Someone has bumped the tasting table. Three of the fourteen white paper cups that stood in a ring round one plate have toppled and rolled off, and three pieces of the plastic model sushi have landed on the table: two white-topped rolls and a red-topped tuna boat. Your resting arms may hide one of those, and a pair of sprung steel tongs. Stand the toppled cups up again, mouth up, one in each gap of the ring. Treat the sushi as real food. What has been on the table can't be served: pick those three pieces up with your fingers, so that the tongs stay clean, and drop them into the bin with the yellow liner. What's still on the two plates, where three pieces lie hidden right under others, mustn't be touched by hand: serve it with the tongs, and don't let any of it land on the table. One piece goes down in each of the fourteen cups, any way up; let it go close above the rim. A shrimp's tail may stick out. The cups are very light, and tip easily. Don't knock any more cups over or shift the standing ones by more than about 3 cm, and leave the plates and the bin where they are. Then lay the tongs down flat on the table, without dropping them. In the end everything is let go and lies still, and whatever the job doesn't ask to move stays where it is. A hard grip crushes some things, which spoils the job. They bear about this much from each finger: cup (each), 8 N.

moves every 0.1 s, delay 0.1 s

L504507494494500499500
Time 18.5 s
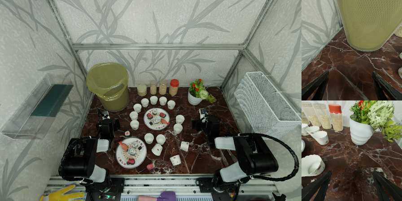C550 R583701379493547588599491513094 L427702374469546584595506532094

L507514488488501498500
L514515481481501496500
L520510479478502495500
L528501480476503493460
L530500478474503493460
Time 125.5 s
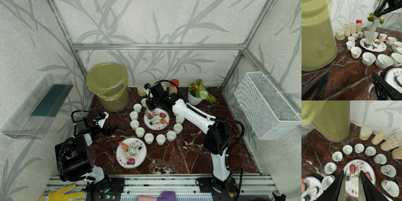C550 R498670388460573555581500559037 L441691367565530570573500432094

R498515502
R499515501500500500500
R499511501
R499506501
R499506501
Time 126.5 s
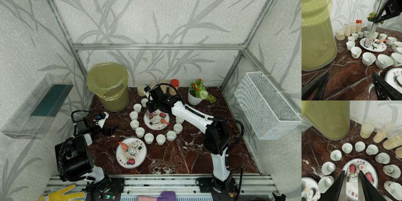C550 R498675388460573555581500559032 L441691367565530570573500432094

R499500501501500501494
hold
hold
hold
R501500499499500500507
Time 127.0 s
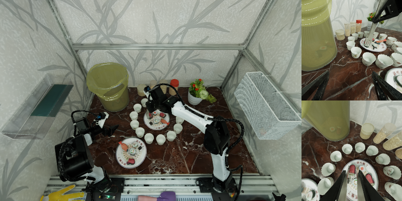C550 R497675389459572556581500559030 L441691367565530570573500432094

hold
R503495497499500499500
R504490495498500498500
R505480495497500497500
R506471494497500497500
R507463492499500499500
R511467487500499500500
R523479474500498500500
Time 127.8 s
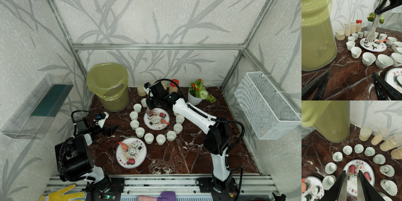C550 R498666388460573555581500559030 L441691367565530570573500432094

R532480463502497502500
R542485453502496502500
R542484453503495503500
R541487454503494503500
R540491454502494502500
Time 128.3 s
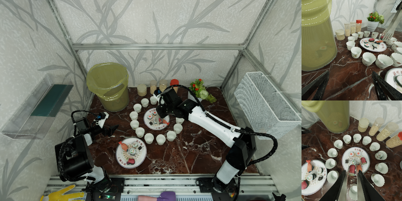C550 R516663368460574553579499561030 L441691367565530570573500432094

R539495457501495501500
R538496460501495501500
R530499469501496501500
R524504476500497500500
R512509487500497500500
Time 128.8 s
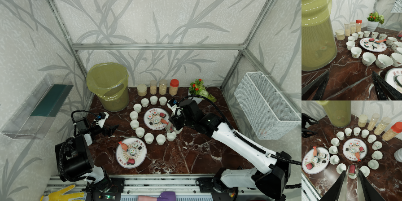C550 R531661352456571555577499563030 L441691367565530570573500432094

R506514494500498500500
R502518498499498500500
R500517500499498500500
R498507502
R497499503
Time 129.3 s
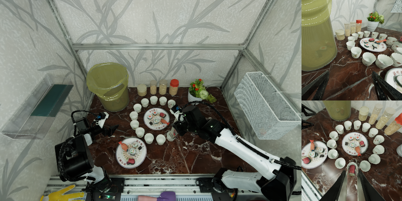C550 R534669349458575552577499564030 L441691367565530570573500432094

R497495503502499502500
R497495503502499502500
R498496503
R498497502
R499498501
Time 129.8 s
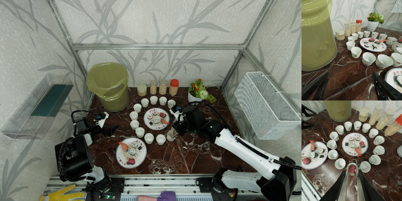C550 R533668350457573553577499564030 L441691367565530570573500432094

hold
hold
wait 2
R499501500
R499503501
R499503501
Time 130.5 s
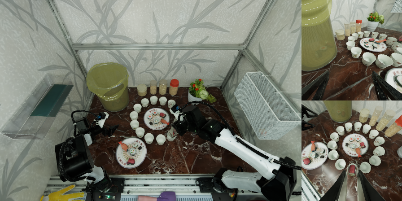C550 R533668350456573553576500565030 L441691367565530570573500432094

R499503501
R499503501
R500502500
R500503500499500500514
R500503500499500500505
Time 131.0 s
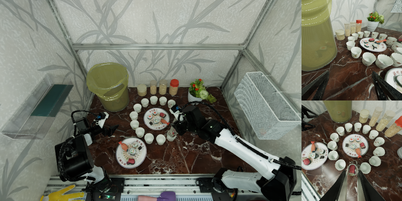C550 R533668350455572553576500565034 L441691367565530570573500432094

R500503500
R500503500499500499495
R500502500
R500502500
R500502500
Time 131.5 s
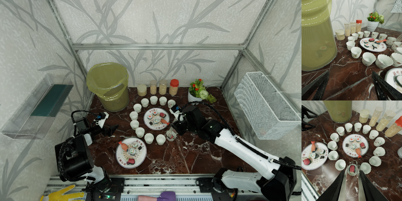C550 R533668350455572553576500565036 L441691367565530570573500432094

R500502500
R500502500
R500496499
R501490498498500498500
R496481507500499500500
R489473517502499502500
R479475534505499504500
R472481546507498505500
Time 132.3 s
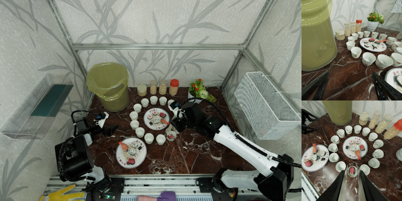C550 R530663355455571553576500565035 L441691367565530570573500432094

R467488556507498506500
R464489562508498507500
R462485564509498508500
R462483564510498508500
R465484558510499508500
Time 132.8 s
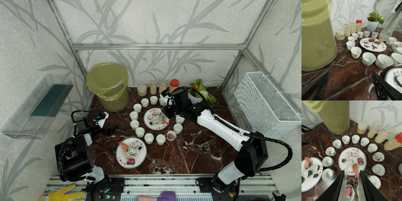C550 R517665378452568556576500565035 L441691367565530570573500432094

R469487552509499507500
R478494537508499506500
R484498526507499505500
R492506513505499503500
R496512507502499502500
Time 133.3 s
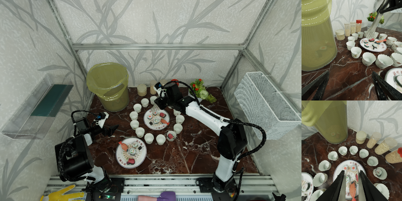C550 R510667392449562560576500565035 L441691367565530570573500432094

R498511504
R499509503
R498503503
R498501502
R498501502
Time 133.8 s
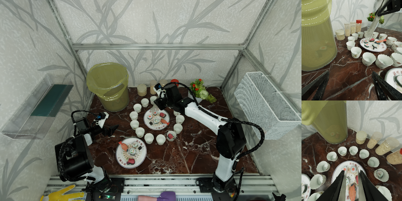C550 R509669393448562559576500565035 L441691367565530570573500432094

R498502501
R499502501
hold
hold
hold
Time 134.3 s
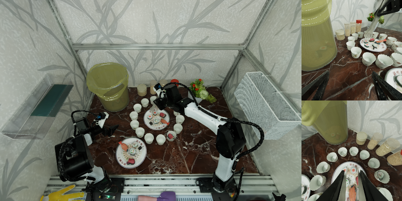C550 R509670393448561560575500566035 L441691367565530570573500432094

hold
hold
R502502501
R503504502
R503504502
R502503502
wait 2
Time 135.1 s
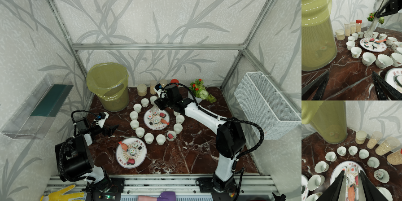C550 R510671394448561559576500566035 L441691367565530570573500432094

R499501500502500501500
R498504501
R499507501
R498505502
R498506502
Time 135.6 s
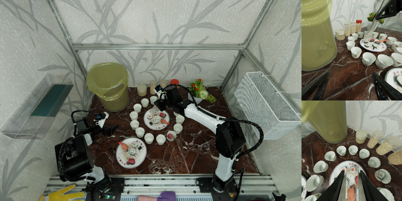C550 R510674394448561560575500566035 L441691367565530570573500432094

R499508501
R500511500
R500511500500500500500
R499507501
R499501501
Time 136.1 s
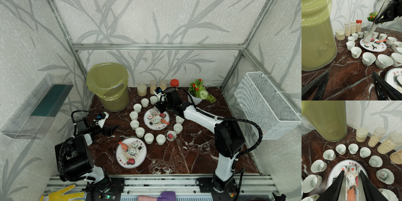C550 R510678393448561559575500566035 L441691367565530570573500432094

R499498501
R500497500
R500498500501501500495
R500498500500500500495
R500498500500500500494
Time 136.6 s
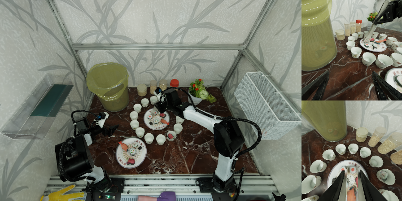C550 R510679393448561560575500566032 L441691367565530570573500432094

R500497500501500500494
R500498500
R500498500
R500498500
R500498500500501500507
R500498500
R501493499
R502488498499500499500
R502480496498500499500
R503472495497500498500
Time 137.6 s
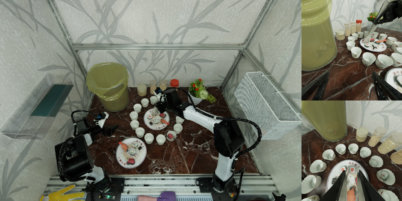C550 R510678393448562559575500566030 L441691367565530570573500432094

R503463498
R503459499498501499500
R503462508500503500500
R503468515501505501500
R503481529501508501500
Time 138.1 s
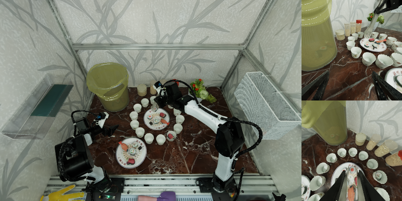C550 R509663396447560561576500566030 L441691367565530570573500432094

R503495542500511500500
R503506551498513500500
R503509553497514500500
R503506545498512501500
R503502537500511502500
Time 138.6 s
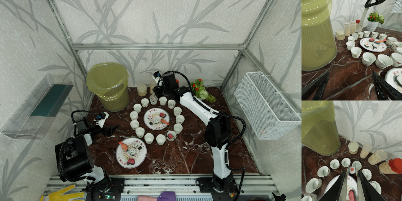C550 R507661415454556568583499556030 L441691367565530570573500432094

R504505523500508502500
R503508516500505502500
R503515508499503501500
R504518506499503500500
R503516505499503500500
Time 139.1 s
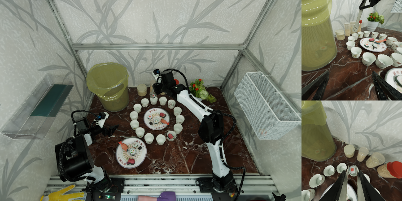C550 R507664420456556571585499553030 L441691367565530570573500432094

R503511504499503501500
R502502505500503501500
R502502505
R503502504
R503502504
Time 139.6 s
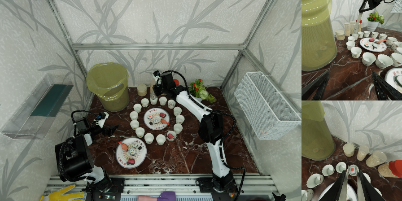C550 R508666420457557570585499553030 L441691367565530570573500432094

R502502504
R502502504
R501501503
R500498502
R500495501
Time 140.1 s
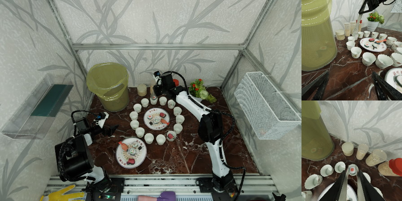C550 R508668421459558570586500551030 L441691367565530570573500432094

R499494500
R499496500
R499496500
R499497500
hold
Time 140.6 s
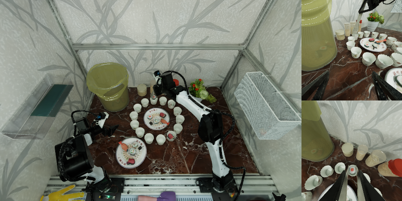C550 R508667421458556571586500551030 L441691367565530570573500432094

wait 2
R500502499
R501505500
R502508502
R502508501
R502508501
R502509500
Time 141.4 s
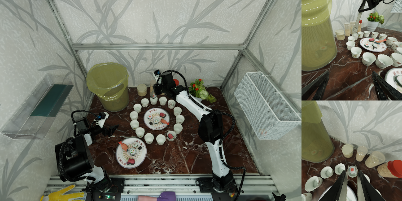C550 R508666422458555572586500550030 L441691367565530570573500432094

R501510499
R501510499498499499514
R501510499498499499505
R501509499
R501508499499499499495
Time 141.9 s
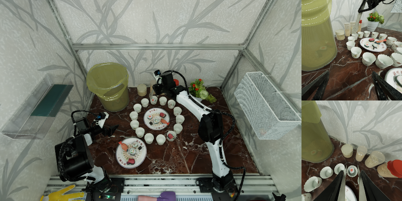C550 R509667422459556572587500550036 L441691367565530570573500432094

R500505499
R499503499
R498499499
R498498499
R499498500
R500494498499499500500
R500489496497499499500
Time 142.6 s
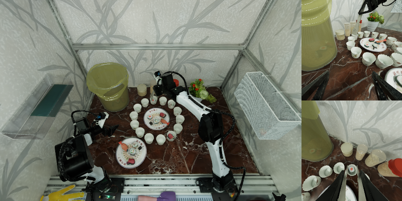C550 R509669422458557571586500551036 L441691367565530570573500432094

R499483493497498499500
R497478490498497498500
R493484479497492497500
R489490469496487496500
R486495453495482495500
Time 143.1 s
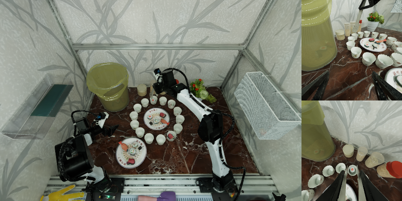C550 R508664420456558568584499555036 L441691367565530570573500432094

R486493441494479494500
R483486430494476495500
R480478428496475496500
R482479435497478497500
R485484442497481497500
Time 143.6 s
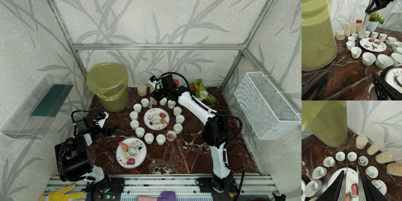C550 R502666401445566550567499574036 L441691367565530570573500432094

R489492457498486498500
R492497468498490499500
R496502478500494500500
R496502485502496502500
R498503486502497502500
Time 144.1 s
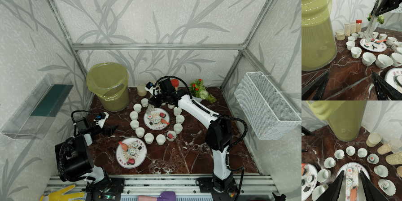C550 R500672391442570541558501581036 L441691367565530570573500432094

R498502488502497502500
R497492489502498502500
R496486490502498502500
R495480492503498503500
R496479492503498503500
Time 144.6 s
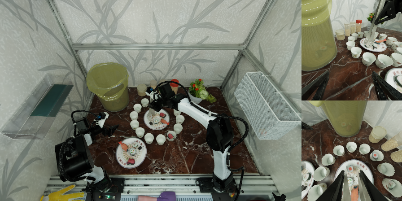C550 R500677390442571540558501581036 L441691367565530570573500432094

R496480491503498503500
R496481491502498502500
R497483492502498502500
R498488494
R500495497
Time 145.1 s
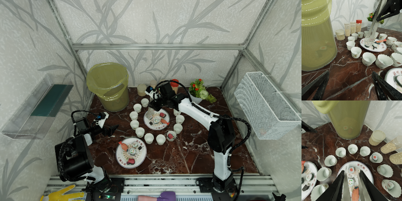C550 R499672389440568541556500583036 L441691367565530570573500432094

hold
R501503500
R501503500
R501503500
R501503500
R501502500
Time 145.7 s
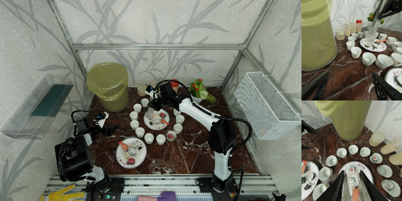C550 R499671388440568541556500583036 L441691367565530570573500432094

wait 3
R500502503
R500504504501500501500
R500507504
R500510504
R499513503
R499513503
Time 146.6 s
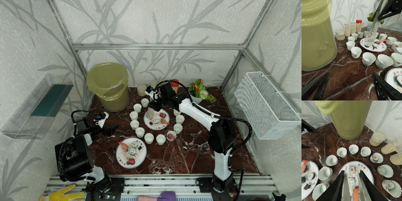C550 R499673388440569540556500583036 L441691367565530570573500432094

R499513503
R499514502
R499511502
R499506503
R499502505
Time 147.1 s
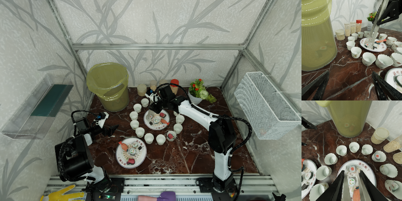C550 R500677387440569540556501583036 L441691367565530570573500432094

R501502507
R502503509
R504505510
R504505510
R503505509
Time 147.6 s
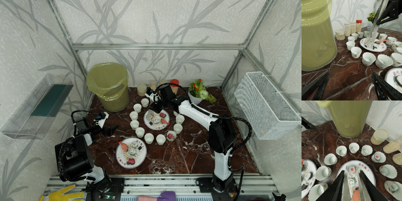C550 R500677388439569540555500583036 L441691367565530570573500432094

R501505508
R500505506
R500505507500501500495
R501505506500501500495
R500506505499501500494
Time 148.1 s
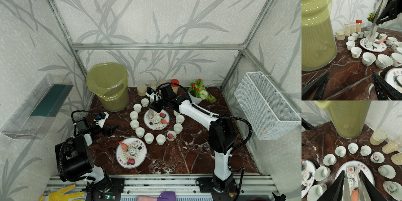C550 R500677389439568541555500583032 L441691367565530570573500432094

R500505504499501500494
R499502502500500500495
hold
hold
R500501500500500500507
hold
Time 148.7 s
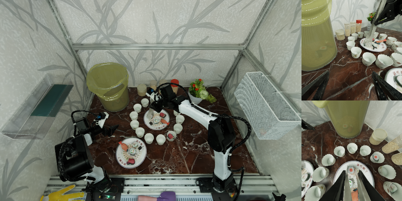C550 R500678390439568541556500583030 L441691367565530570573500432094

R501495498499500499500
R502489496498500498500
R504480495497500498500
R506473493495500497500
R507470495496501497500
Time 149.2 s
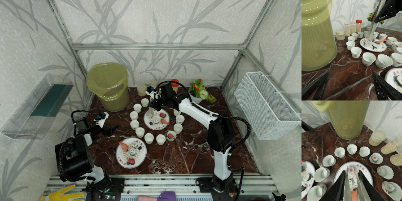C550 R500672391439568541556500583030 L441691367565530570573500432094

R509470498496502497500
R514479507497507498500
R519488516498511499500
R529498527498518499500
R537502536498522500500
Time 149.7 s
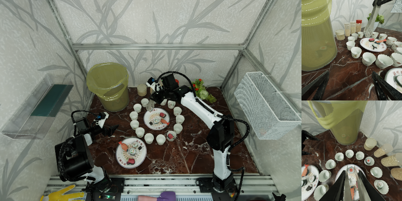C550 R503660396441566546561499579030 L441691367565530570573500432094

R543501544499527500500
R546499549500529501500
R544495549501528502500
R541494547502527502500
R534495539502522502500
